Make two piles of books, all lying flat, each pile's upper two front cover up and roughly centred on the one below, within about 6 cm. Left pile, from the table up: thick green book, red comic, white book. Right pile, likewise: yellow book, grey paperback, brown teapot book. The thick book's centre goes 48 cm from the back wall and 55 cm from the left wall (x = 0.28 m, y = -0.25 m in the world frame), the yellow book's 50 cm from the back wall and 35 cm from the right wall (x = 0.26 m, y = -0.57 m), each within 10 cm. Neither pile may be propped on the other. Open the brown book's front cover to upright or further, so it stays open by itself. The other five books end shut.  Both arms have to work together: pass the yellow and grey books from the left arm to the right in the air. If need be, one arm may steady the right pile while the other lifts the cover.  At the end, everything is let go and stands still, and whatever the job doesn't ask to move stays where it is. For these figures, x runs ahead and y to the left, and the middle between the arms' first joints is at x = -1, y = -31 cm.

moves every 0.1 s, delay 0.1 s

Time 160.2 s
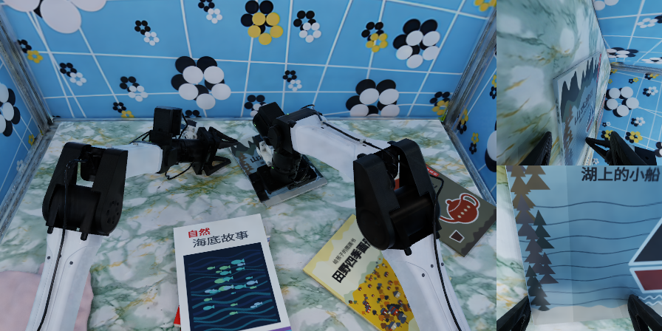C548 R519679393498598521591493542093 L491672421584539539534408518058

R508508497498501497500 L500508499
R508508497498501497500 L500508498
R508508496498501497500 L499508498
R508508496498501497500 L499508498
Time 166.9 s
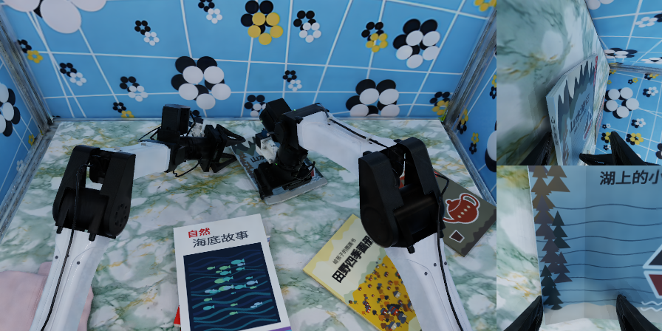C548 R517678392486598515590506544069 L497672425584537539534407516058

R514546467480504499500 L516506503496499501500
R510535474484503500500 L510506501496499501500
R506525480488503501500 L508505500496499501500
R502516486491502502500 L507505499497499501500
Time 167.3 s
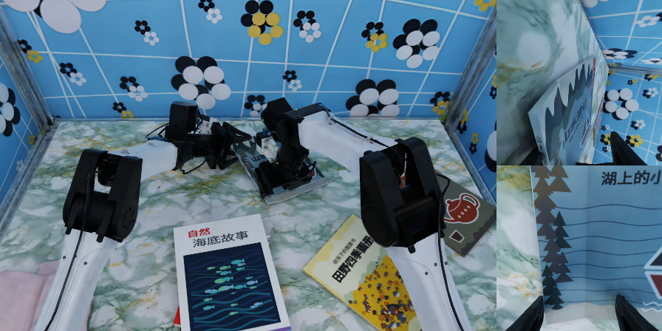C548 R517678392485598515590507543068 L499672426584537539533407516058

R499506492495502504500 L507504498
R496492493496501504514 L507502498
R493478494497501505505 L507500498499500500500
R493474494497501505500 L507500498
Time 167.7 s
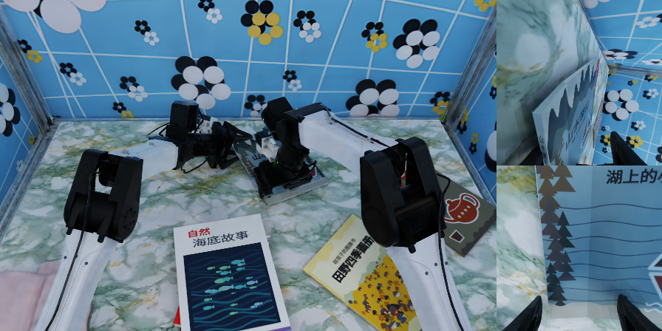C548 R517677392484598514590508543075 L500672427584538539534407517058

R490461496499501505500 L505500498499500499483
R485450497500501505505 L504501497499500498483
R483452496501500505505 L503498497500501498491
R492452496502502506500 L502494497502501496480
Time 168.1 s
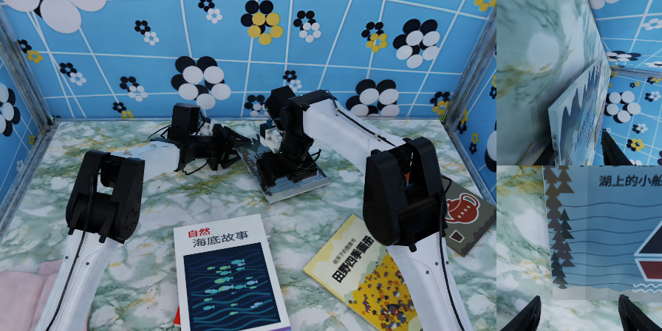C548 R518667393484598514591509541077 L500674427583538540534408518041

R503456493502503506500 L501494496502501494480
R508450494504504507500 L501490497504501493489
R509441497508504508500 L501486498505501492477
R506437499510504509500 L500487497503502493477
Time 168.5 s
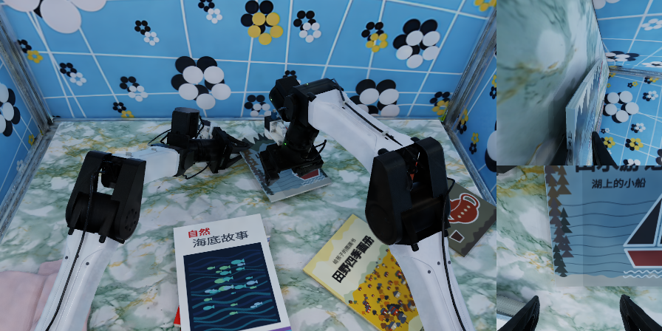C548 R523663391486598512592509538077 L500675426584534541530406515008

R501440498510503509500 L499489496502502494492
R497449498509502508500 L497490497500501494500
R495458496507501508500 L497491497499501495500
R494463496506501507500 L497492497498501496500
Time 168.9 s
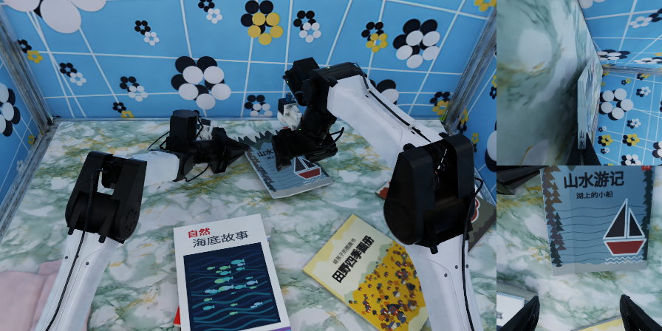C548 R527654392484597518593509536077 L500673426586529542526404511004

R496460496507501507500 L497489497498501496497
R498455496508502508500 L497486497498501495497
R496456496508501508500 L498486496498502496497
R493459498508501508500 L499487496498502497497
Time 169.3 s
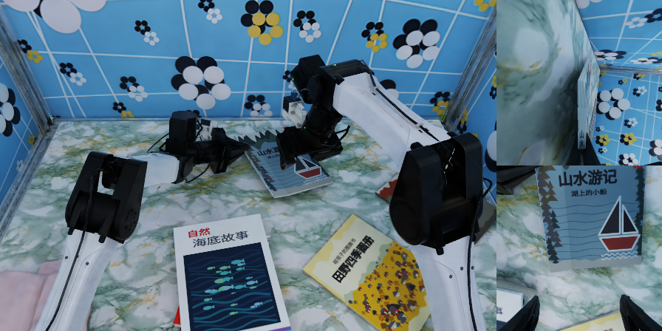C548 R529652392484597518593509535077 L500673426586527543525404511004

R489465498507500507500 L499488496498502497497
R487470497506500507500 L499488496498502497497
R487471497506500507500 L499488496498502498497
R487471497506499507500 L499488496498502498497
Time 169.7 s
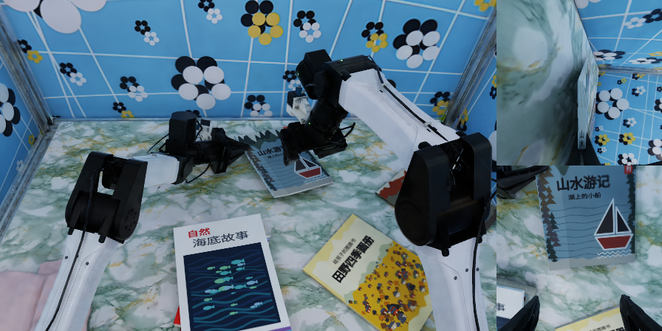C548 R530649392484597520594509534077 L500673426587526543524403511004

R489472499506499506500 L499489496498502498497
R490478500505499505500 L499489497499502498497
R491488501503499504500 L500489497
R492497501501499503500 L500489498
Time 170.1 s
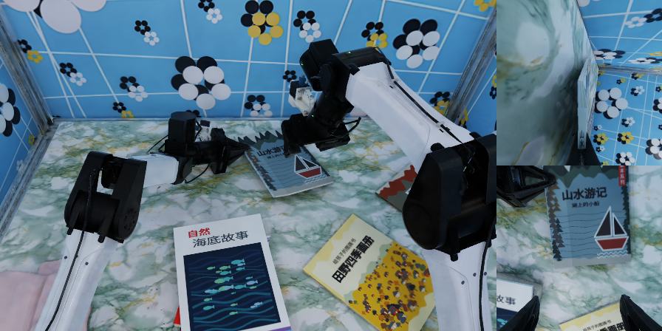C548 R529643391480595525594511534077 L500673425587526542523403512004

R495500502 L500490499
R498500502 L501490500
R500500502 L501490501
R500501502 L501490502
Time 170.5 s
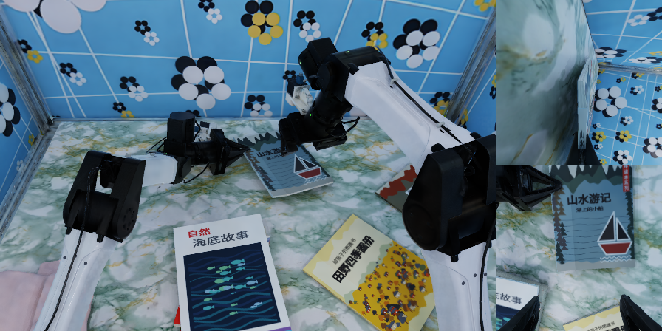C548 R527642391478594525593513534077 L500673424587527540522404515004

R501502502 L501490502
R501503501 L501490502503500500497
R501503501 L501491502
R501504501 L501493502
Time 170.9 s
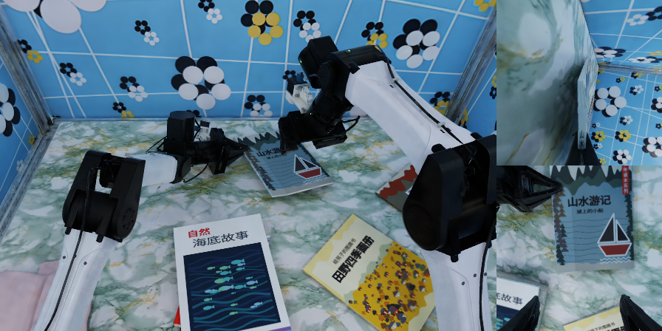C548 R527641391478594526593513534077 L500672424588526540522404515004

R501504500 L501495502
R501504500 L501496502
R501505500 L500496502
R501504500 L500496502
R501504500 L500497502
R501504500 L500497502
R501504500 L500497502
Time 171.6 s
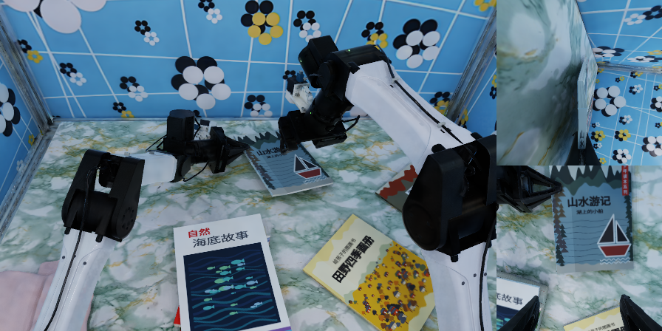C548 R527641392478594526593513534077 L500671424588526540522404514004

R501503499 L500497502
L500497502
L499497502
L499498502
R503500498500502504500 L500483502
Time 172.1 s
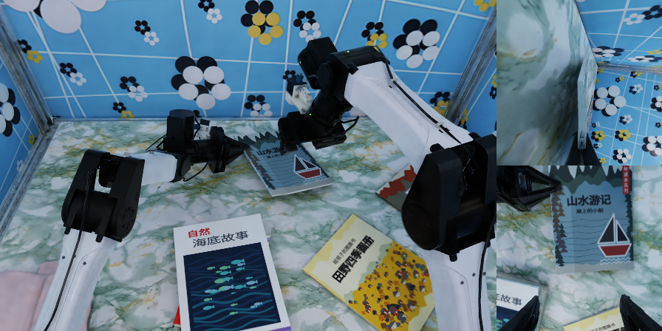C548 R527642392478594525593513534077 L500671424588526540523404514004

R505500496499505509500 L500468502
R504498496500504509500 L500470502
R506485497503507515500 L500477502
R506474498506509521500 L500488503
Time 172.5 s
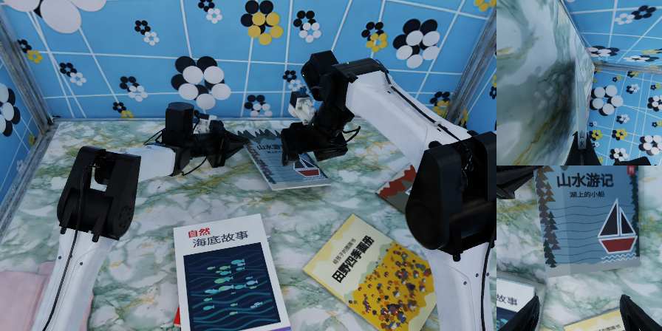C548 R529649390476595520593518531077 L500665424588527540523404514004

R507472494506511526500 L500494503
R507472496506512528500 L500492504
R504475498506512529495 L500492504503500499497
R502477498506512530495 L500491504503500499497
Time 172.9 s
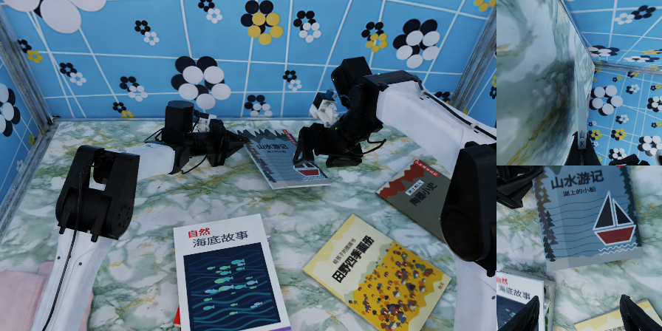C548 R534647386460589524591536519077 L500665424588527540523404515004

R501477498506512530495 L501492503503500499497
R502475498507512530500 L501494502
R502472500508511530500 L493483500504498499497
R503472500508511530500 L485470498505495498497
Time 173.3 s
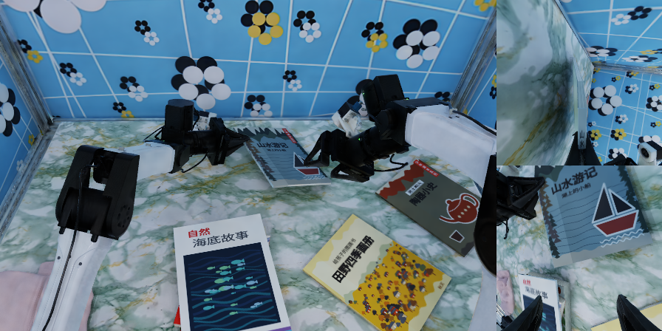C548 R538648382441575531579561504071 L500664425588527540523404514004

R500472502508507523500 L485471497505496498497
R499473502507506520500 L480462498507495498497
R499473502508505518500 L476460498508493498497
R501475498507506519500 L472463494506492498497
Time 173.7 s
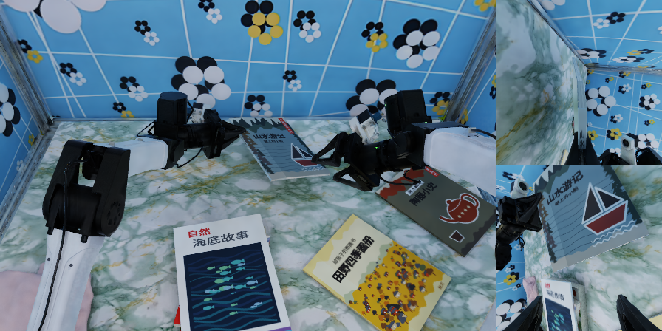C548 R539646382431562538566575498071 L496653423586524545521403510004

R502477499506505515500 L478472496505493498497
R503476501507505515495 L478470497506493498497
R503476500507505516495 L477469496506493498497
R505478497506506517500 L474468493505492498497
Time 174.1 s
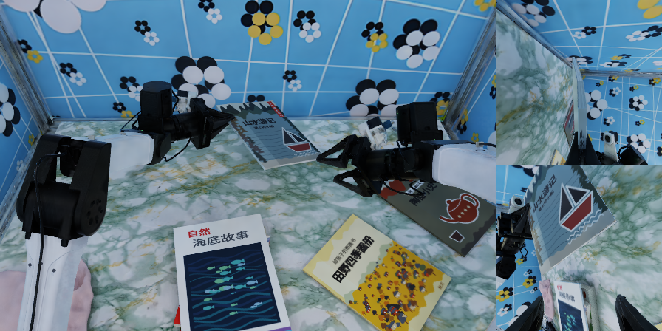C548 R541646381427553543556583493067 L490643421583520551520402507004

R504477498506504514500 L477471496505493498497
R503475500507504515500 L476468497506493498497
R503475499508504515500 L476468496506493498497
R505477496507505516500 L474468493505492498497
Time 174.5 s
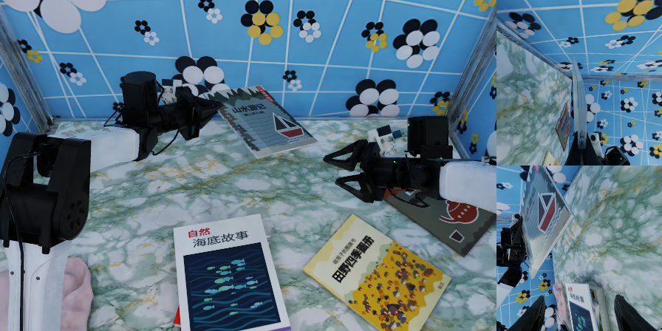C548 R543645380424545547545589489067 L484633420581516557518402503004

R504477498507504513500 L478475495504493498497
R505475498508505516500 L485477491505492497497
R507474497508507518500 L491481487504491496497
R508476495508508519500 L506498481502492495497
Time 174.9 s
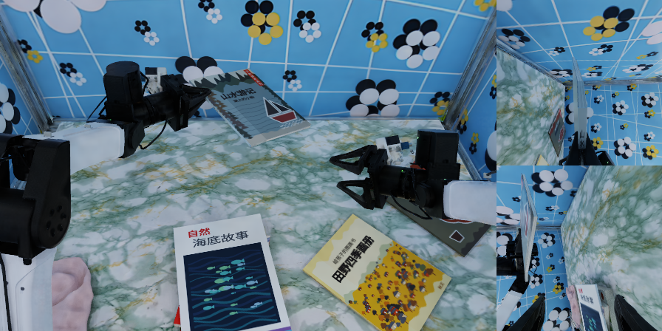C548 R545646378422533553530594484067 L478623417577512563516401499004

R508473497508507518500 L518508481501493494497
R507470499510506516500 L529515481501494493497
R507471499510505515494 L534521480500495492497
R507476498508505514494 L530518482501494492497
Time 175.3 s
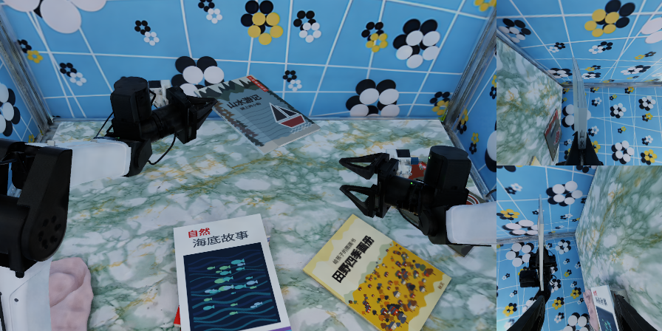C548 R548643376423520560513598484064 L486628410575510566511401502004

R506481497507504512500 L523513486502493493497
R505485497506504511500 L516510490502493493497
R504486498506503508500 L509508495502494495497
R504486498505503506500 L506510496502494495497
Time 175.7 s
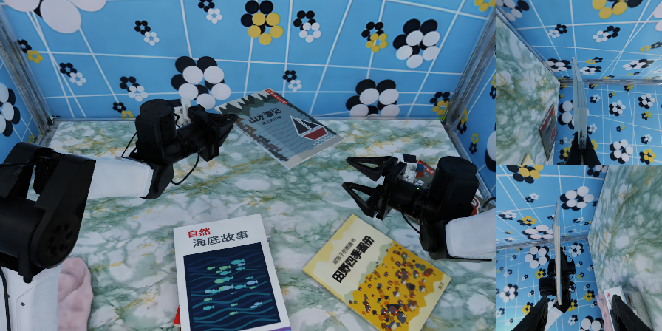C548 R549642375424511564501599484061 L494631404574506567506400502004

R504486499505503505500 L506513496501495496497
R504488498505503504500 L507516495500496497497
R504490498504503504500 L508518495499497497497
R505492498504503503500 L506520496499497498497
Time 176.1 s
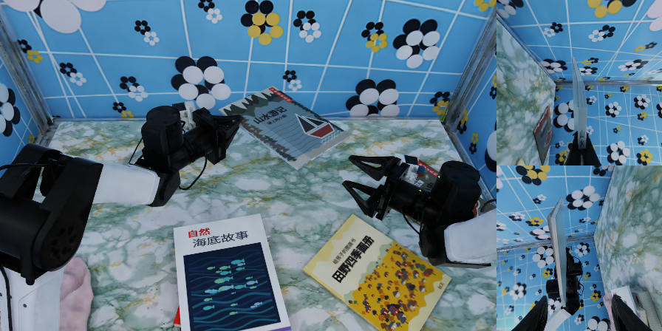C548 R549640375424506564496599486061 L497630403572503569503400500004

R505493499504503503500 L505522496498497498497
R505493499504503503500 L505524496498497499497
R504494499503503503500 L505525496498497499497
R504493499503503502500 L504525497498497499497
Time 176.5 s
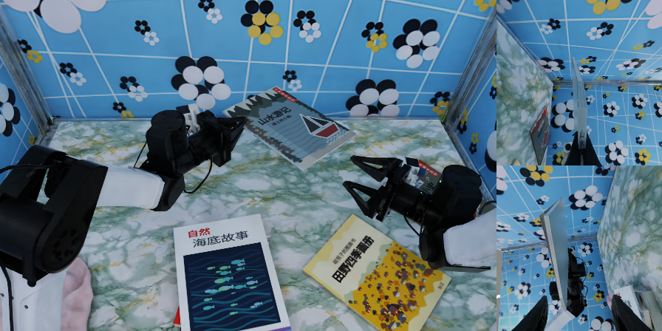C548 R549640374424504565494599486061 L499630402571501570502400500004

R504493499504503501500 L502525499497497499497
R504494500504503501500 L500524500497497500497
R504495500503503500500 L499523501498498500497
R504496501503502500500 L499522500
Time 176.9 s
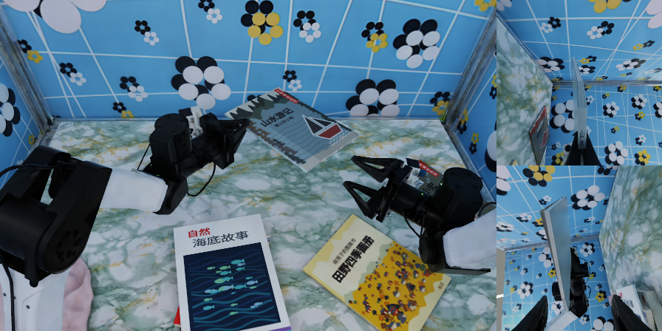C548 R550639374425502566492599487061 L500630401571501571501400500004

R503497501 L500522500
R501497500 L500521500497499501497
L500512500
L500502500
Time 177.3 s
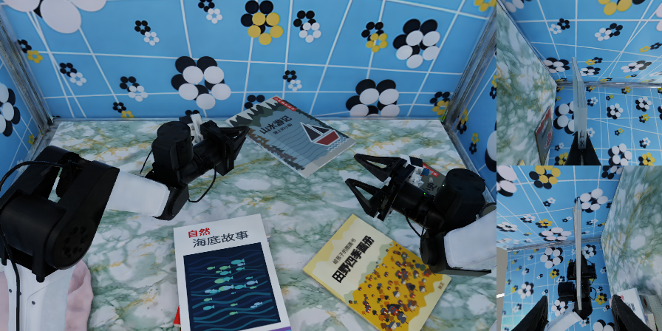C548 R551638374426501567492599490061 L499637401570503571502400503004

L500496500
L500497500
L500498499
L500498499
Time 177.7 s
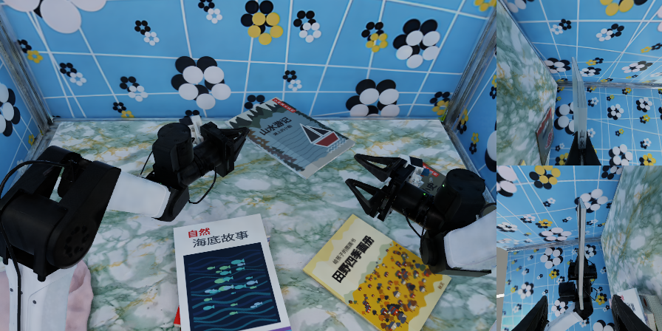C548 R551638374426501567492599490061 L499636401570503572501400502004

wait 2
R492502513
R486503523
R482503530
R483502529
